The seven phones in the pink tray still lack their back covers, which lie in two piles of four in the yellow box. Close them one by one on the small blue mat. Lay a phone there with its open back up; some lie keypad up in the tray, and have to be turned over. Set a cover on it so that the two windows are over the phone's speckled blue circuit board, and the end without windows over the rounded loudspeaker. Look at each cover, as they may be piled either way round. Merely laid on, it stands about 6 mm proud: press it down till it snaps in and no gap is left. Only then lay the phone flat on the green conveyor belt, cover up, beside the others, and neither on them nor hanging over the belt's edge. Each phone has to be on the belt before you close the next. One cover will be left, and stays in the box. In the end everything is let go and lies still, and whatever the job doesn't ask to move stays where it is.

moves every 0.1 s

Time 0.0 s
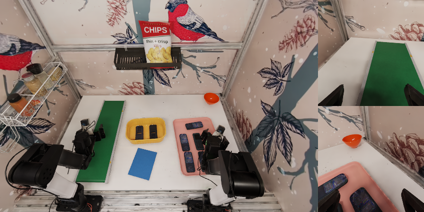C548 R580686367547526585586508450089 L400683380483522596598500518089

R497500498498498500477 L506498501498500500473
R494500497495497501477 L511495501495501499473
R487499493490493501488 L523488503490501499486
R481497490487491502500 L532481506487500498500
R483500493488491502500 L524488504487499498500
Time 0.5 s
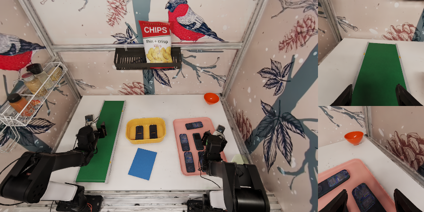C548 R578683364543530585588507453066 L410676382489526596599499512062

R480506491484490502500 L522502500481497499500
R479512488480489502500 L522513496476497500500
R478510488481489501500 L524508497478497500500
R477505487481488501500 L529504498479498500500
R475508485479487502500 L529509497477497500500
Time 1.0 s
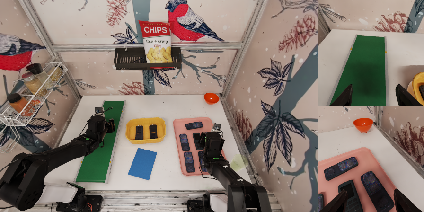C548 R571683361532546583593502463066 L423674384492546588600499510062

R478508485481488502500 L525513496478497501500
R477506484481487502500 L527514496478498500500
R476507482479487502500 L528514495477497501500
R477505484482488502500 L525511496480497501500
R476502483482487502500 L529510495480498500500
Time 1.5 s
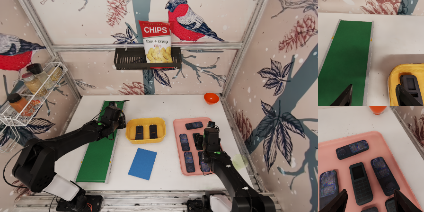C548 R564684358520564574597498476066 L438676386494566575600500508062

R476503481481487502500 L529512494478499500500
R478501482483488502500 L527511495480499500500
R477501482483488502500 L532512494479500500500
R478504481482488502500 L531513491479500500500
R479505481482488502500 L530512492480500500500
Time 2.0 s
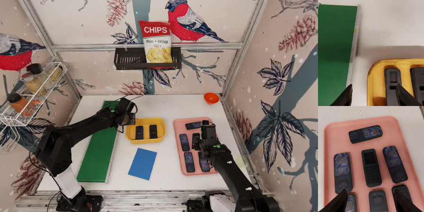C548 R556684353508577563599497490066 L452678388496580560600500506062

R481504483483489502500 L525512490481500500500
R484503483486490501500 L518511489483500500500
R485502485488491501500 L514509490485500501500
R488501487490493501500 L512508491487500501500
R489501490491494501500 L510507491489500501500
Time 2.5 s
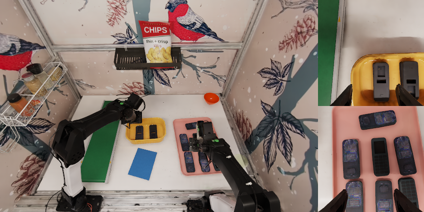C548 R551684349502585552600498499066 L460680388498588547600499505062

R492500492493495501500 L507506492491500501500
R492499492494495501500 L506505492492500501500
R492498493494495501500 L507505494492500501500
R491498493494495501500 L508505495493500501500
R491498494494495501500 L508505495493500501500
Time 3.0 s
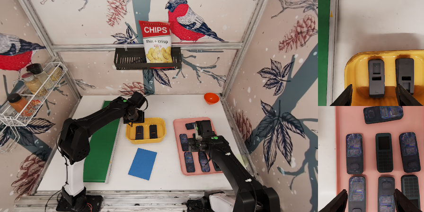C548 R549684348499588547600499503066 L463680387499591541600499504062

R493499494496496501500 L505505494494500502500
R495499495497497501500 L502504494495500502500
R496498496498497500500 L500504495496499502500
R496498497498498500500 L499504495496499502500
R497498497498498500500 L500503496497499501500
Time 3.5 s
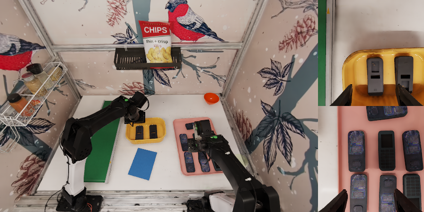C548 R548685347498589545600499505066 L464681387499592539600499504062

R498498498 L500503497
R499499499 L500503497
L500502498
hold
hold
